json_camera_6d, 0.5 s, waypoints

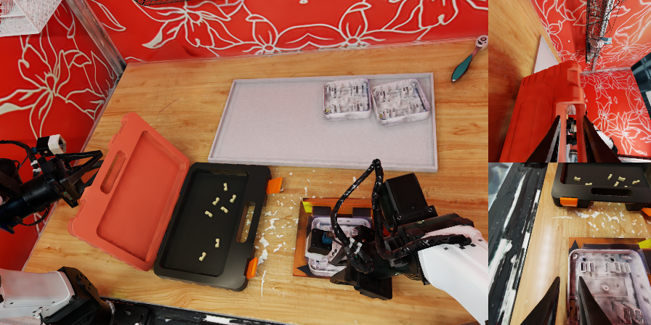R 160 187 661, -48 41 78, 17 -82 54, 27. L -278 -2 741, 83 -49 25, -7 -54 -84, 32. Camera 705, -26 -56 -79
{"right": {"position": [0.160, 0.187, 0.661], "rotation": [-0.859, -0.393, -0.328, 0.171, -0.825, 0.539], "gripper": 0.027}, "left": {"position": [-0.278, -0.002, 0.741], "rotation": [-0.547, -0.682, 0.485, -0.069, -0.540, -0.839], "gripper": 0.032}}

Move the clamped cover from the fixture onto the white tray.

{"right": {"position": [0.159, 0.190, 0.660], "rotation": [-0.854, -0.397, -0.337, 0.166, -0.821, 0.546], "gripper": 0.028}, "left": {"position": [-0.279, -0.002, 0.742], "rotation": [-0.548, -0.681, 0.486, -0.071, -0.541, -0.838], "gripper": 0.032}}
